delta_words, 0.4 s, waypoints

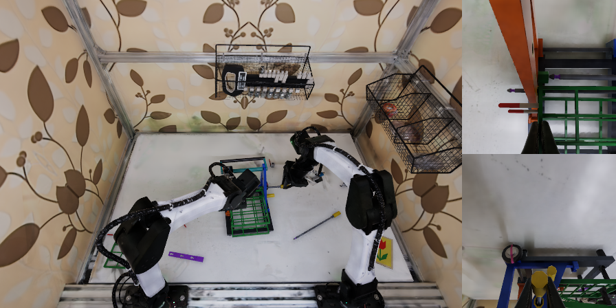R 209 801 499, -32 95 -3, 9 0 -100, 13. L -7 788 424, -4 90 44, 99 0 10, 3. Camera 898, 0 77 63, 100 0 0

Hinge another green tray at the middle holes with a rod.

R left 16 near 1 tipaway 0 close 13 L close 3
